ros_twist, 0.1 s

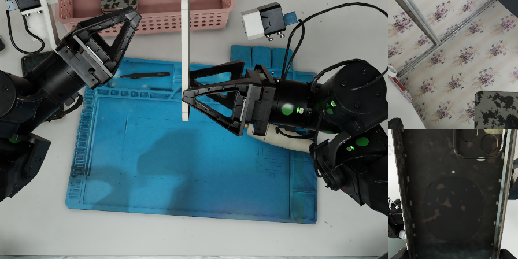R 235 -8 314, 13 99 10, 63 -1 -78, 70. L 327 75 324, 59 -77 26, -58 -18 79, 86. Camera -5 -6 859, 32 0 -95, 0 -100 0

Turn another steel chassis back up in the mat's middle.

right_twist: {linear: {x: 0.000, y: 0.000, z: 0.000}, angular: {x: 0.00, y: 0.00, z: 0.00}}
right_gripper: {position: 0.030}
left_twist: {linear: {x: -0.018, y: -0.022, z: 0.000}, angular: {x: 0.00, y: -0.01, z: -0.05}}
left_gripper: {position: 0.087}
